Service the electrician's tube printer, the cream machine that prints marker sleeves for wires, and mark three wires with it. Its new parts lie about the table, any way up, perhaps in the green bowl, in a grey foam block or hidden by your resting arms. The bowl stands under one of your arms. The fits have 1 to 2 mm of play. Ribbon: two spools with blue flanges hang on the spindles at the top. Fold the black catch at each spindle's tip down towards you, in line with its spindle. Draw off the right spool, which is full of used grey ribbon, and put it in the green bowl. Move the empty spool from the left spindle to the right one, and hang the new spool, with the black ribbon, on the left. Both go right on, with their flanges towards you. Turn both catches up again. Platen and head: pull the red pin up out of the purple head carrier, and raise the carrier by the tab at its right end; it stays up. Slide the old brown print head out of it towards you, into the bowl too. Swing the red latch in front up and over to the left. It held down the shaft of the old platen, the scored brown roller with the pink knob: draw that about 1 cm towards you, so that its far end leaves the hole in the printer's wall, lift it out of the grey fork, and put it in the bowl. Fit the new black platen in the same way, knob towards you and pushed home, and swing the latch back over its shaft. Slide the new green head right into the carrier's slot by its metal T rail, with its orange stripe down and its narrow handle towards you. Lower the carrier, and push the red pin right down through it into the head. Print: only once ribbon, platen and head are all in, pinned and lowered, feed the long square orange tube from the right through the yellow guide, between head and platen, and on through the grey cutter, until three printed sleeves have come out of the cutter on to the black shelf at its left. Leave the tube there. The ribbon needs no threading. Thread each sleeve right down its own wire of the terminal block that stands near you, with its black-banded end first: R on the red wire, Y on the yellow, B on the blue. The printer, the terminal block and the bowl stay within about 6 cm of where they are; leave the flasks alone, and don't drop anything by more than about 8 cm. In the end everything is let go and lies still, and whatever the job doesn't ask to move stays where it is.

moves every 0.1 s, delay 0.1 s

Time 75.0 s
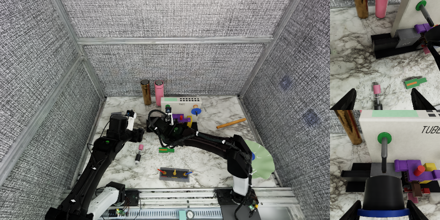C551 R495676371499556583600502500061 L453670354527568568596488473076

L486498507517498508500
L488495508515498506500
L491492509512498504500
L493492509509498502500
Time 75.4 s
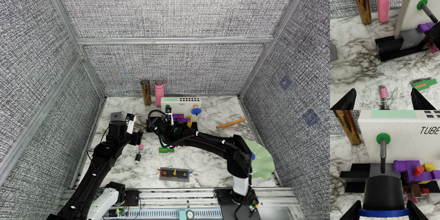C551 R496676371500556583600502499061 L451672354525563574596497471076

L494493507507497502500
L493495506506497501500
L493496505506497501500
L495497504505497501500
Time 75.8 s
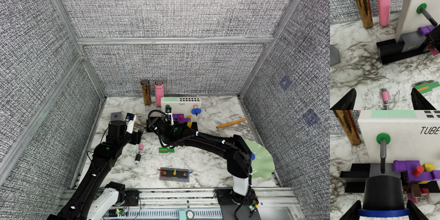C551 R496676371500556583600502499061 L451671355524560576596500471076

L496496503503498500500
L498497502
hold
hold
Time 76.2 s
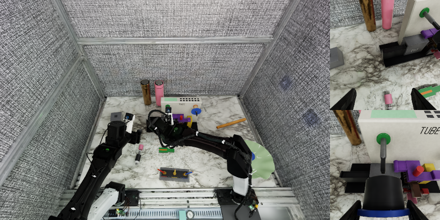C551 R496676371500556583600502499061 L450670356522558579596501472076

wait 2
R500500503
R500500506
R499500507
R498499505
R499497505
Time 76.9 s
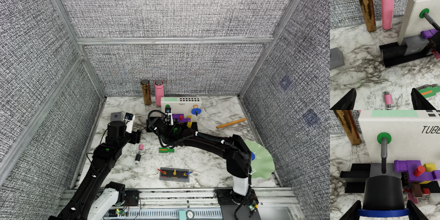C551 R495677371500556583600501499061 L450670356522558579596501472076

R499495504
R499494504
R499494504
R499495504
R499497502
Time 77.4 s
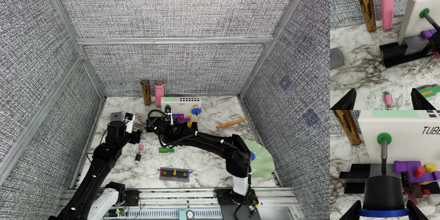C551 R495676372500555583600501499061 L450670356522558579596501472076

hold
R498501499
R498501499
hold
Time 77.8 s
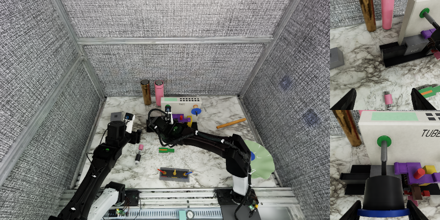C551 R495676373500555583600502499061 L450670356522558579596501472076

hold
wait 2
R500500501
R500500503
R500500505
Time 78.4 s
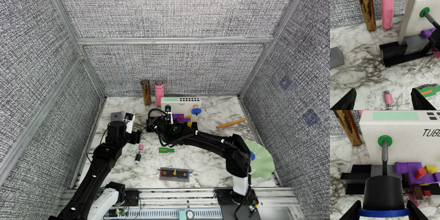C551 R495676373499556583600502499061 L450670356522558578596501472076

R500500506
R501500507
R501500507
R501500509501500500490
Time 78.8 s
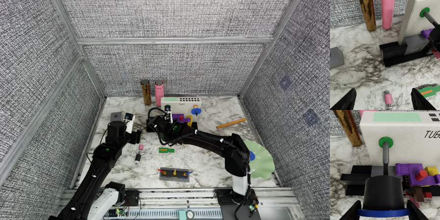C551 R495676374499556583600502500061 L450670356522558578596501472076

R500499510
R500499511
R499499511
R500500510
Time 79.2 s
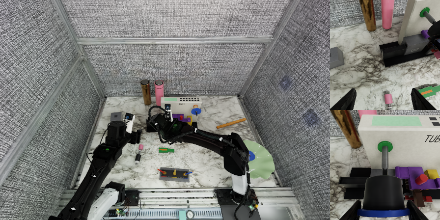C551 R495676377500555583600502499061 L450670356522558578596501472076

R500500510
R500500508
R500499505
R500499503
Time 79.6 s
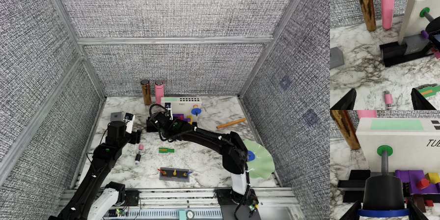C551 R495676379500555583600501499061 L450670356522558578596501472076

hold
hold
hold
R498498504501500505490
R495497507501499510490
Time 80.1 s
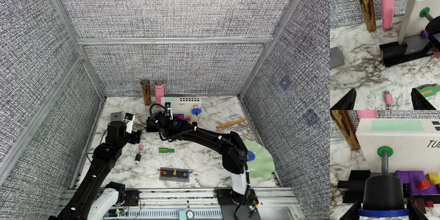C551 R495676380499555583600502500061 L450670356522558578596501472076

R496498508501499512490
R496499507501499513490
R497499505500499513490
R498499503499498512490
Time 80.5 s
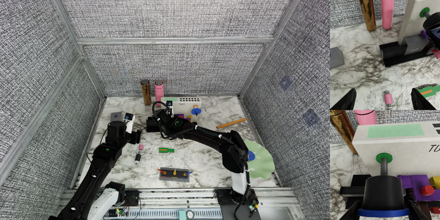C551 R495676384497554584600509498061 L450670356522558578596501472076

R500500502498498505490
R502501503498498498490
R502501505497498493490
R502501508498498490490
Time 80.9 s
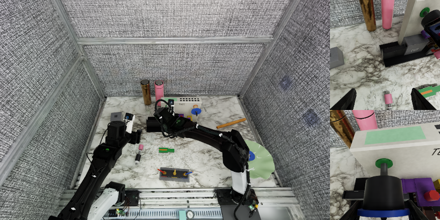C551 R495676386494554584599513499061 L450670356522558578596501473076

R502502510498499489490
R501501508499499491490
R501501506499500491490
R500501505500500494490
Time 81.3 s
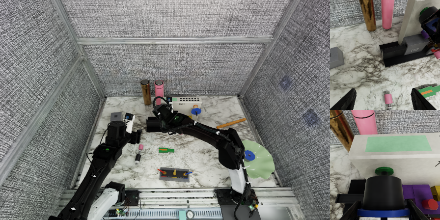C551 R495676390498555583600505499061 L450670356522558578596501473076

R499500505500500497490
R499500505
R499500505
R499500503
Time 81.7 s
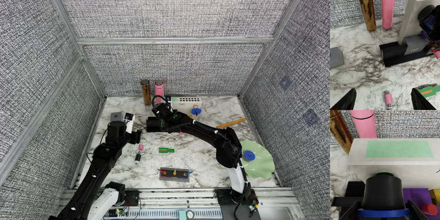C551 R495676392500555583600502499061 L450670356522558578596501473076

hold
hold
hold
R499500499500500500519
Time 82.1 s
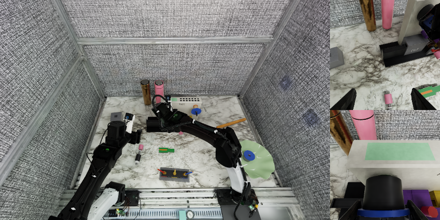C551 R495676392500555583600502499061 L450670356522558578596501473076

R499500499500500500519
R499500499500500500517
R500503499
R501505498
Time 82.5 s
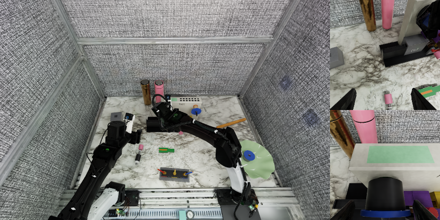C551 R495674393499554584600503499079 L450670356522558578596501473076

R501504498
R501504499
R501505499
R501504499
R501504499
R501504499
R502504499
R501504499
R502504499
R501503499
R501503499
hold
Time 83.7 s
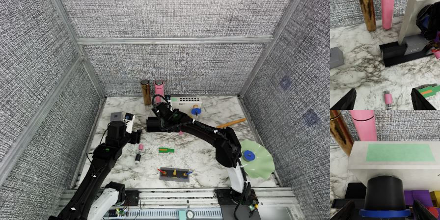C551 R495675393500555584600502499079 L450670356522558578596501473076

hold
R501499487
R501499474501502501500
R504497461502501501500
R506485455504500503500
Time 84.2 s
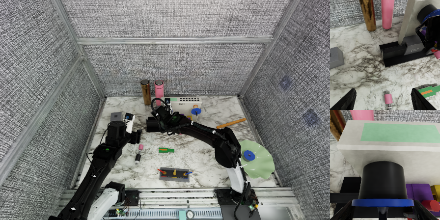C551 R496682388502558581600498499079 L450670356522558578596501473076

R507471469506501506500
R517466479510502508500
R525472482512503507500
R529479483512503505500
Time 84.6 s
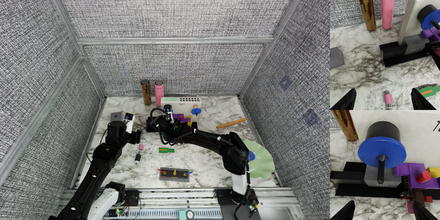C551 R499683376500558582600496502079 L450670356522558578596501473076

R529477488514503506460 L514503505503498499500
R528475491515502507460 L528506509506495499500
R530476493515501507460 L536509512508494498500
R532474499516501507460 L535515515508490498460
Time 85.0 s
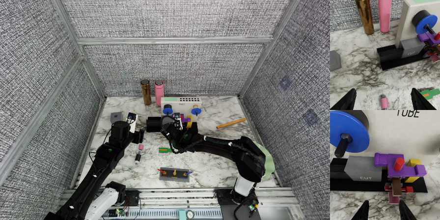C551 R511685369502552585600495500036 L456670357523555580596501472076

R533474504517501507469 L530515518509487498460
R536476508518501506492 L532511519512486497460
R526475509515501506500 L521507515510488497462
R524474509516500506500 L520506515511487497472
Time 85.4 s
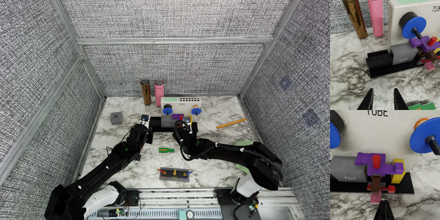C551 R523686368502544590600496500000 L469675361519550584597503476016

R525473509516500506500 L524505515512487497495
R534477507516500505500 L533510515512488497500
R524475507514499506500 L525509511509490498500
R513474511513498506500 L522502512511489496500
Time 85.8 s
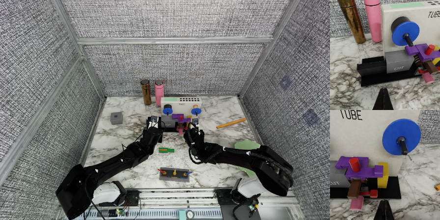C551 R534686369504536593600495497000 L479679365513543589599504484000

R505474514512497507500 L523496513512489495500
R505477515510497506500 L528497512512490496500
R505481513509497505500 L524499510510491496500
R501482509507497504500 L514497507508493497500
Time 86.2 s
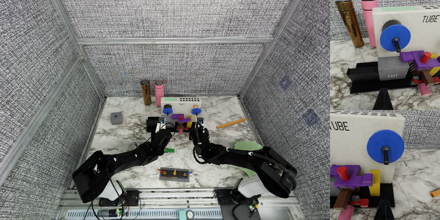C551 R539684373504530595600497497000 L488681369507535593600503491000

R498484506506497504500 L509497508506494497500
R496485504505497504500 L507498509505495498500
R496487503504497504500 L508501509504496499500
R497488502504498503500 L506504508502497501500
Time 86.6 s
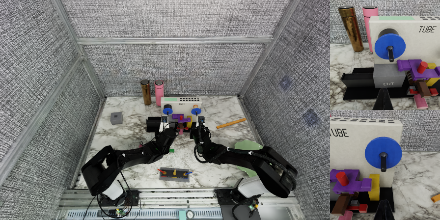C551 R539683374502527596600499498000 L491679372503529596600500496000

R497488502504498503500 L505505507502498501500
R498489501503499503500 L505504507
R499491501503499502500 L505505507
R500493500 L505506506501498502500
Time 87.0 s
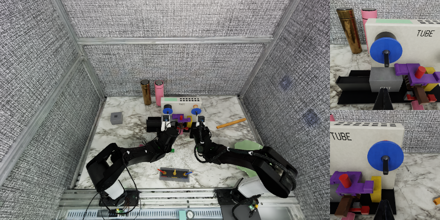C551 R539682375500526597600500500000 L494679374503527596600499497000

R500494500 L503506503501498502500
R500497500 L501507501500498503500
L499507500500499503500
L499506500500499503500
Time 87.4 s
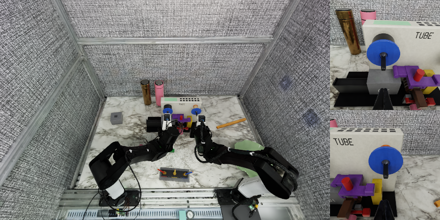C551 R539680375500524597600501500000 L495679375503526596600498498000

L500507500500499503500
L500507499500499504500
L500507499499499503500
L499504499
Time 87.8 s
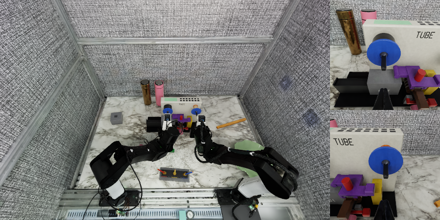C551 R539680375500524597600501500000 L495680376501526597600499499000

L498502500
L499502500
L500502499
L500502499
L500502500
L500502500
L500502500
hold
